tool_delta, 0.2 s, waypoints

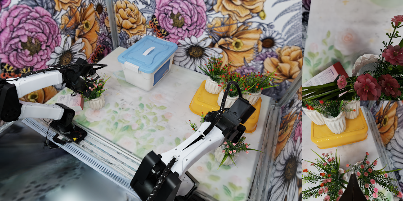R 301 620 439, 42 73 54, 77 3 -64, 0. L -344 727 748, 2 88 47, 92 17 -36, 45. Camera 810, 0 73 69, 100 0 0

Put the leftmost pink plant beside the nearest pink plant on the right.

R506507499496502499500 L502498502501502501499
